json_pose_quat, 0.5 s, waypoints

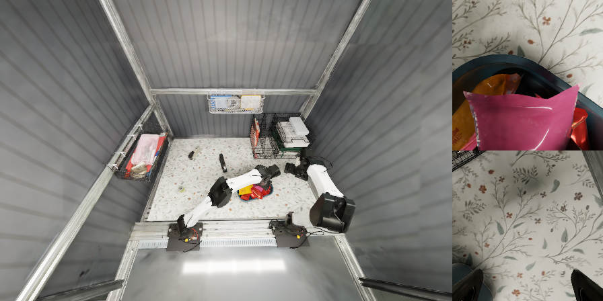R 293 -384 128, 32 -9 -94, -43 -90 -6, 88. L 256 -187 56, 22 -21 -95, -66 -75 1, 47. Camera -114 66 882, 63 -1 -78, -2 -100 0
{"right": {"position": [0.293, -0.384, 0.128], "rotation": [0.006, 0.960, -0.223, 0.167], "gripper": 0.088}, "left": {"position": [0.256, -0.187, 0.056], "rotation": [0.060, 0.924, -0.348, 0.143], "gripper": 0.047}}

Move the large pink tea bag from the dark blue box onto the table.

{"right": {"position": [0.289, -0.353, 0.129], "rotation": [0.013, 0.988, -0.074, 0.138]}, "left": {"position": [0.248, -0.135, 0.151], "rotation": [0.077, 0.928, -0.327, 0.163], "gripper": 0.036}}
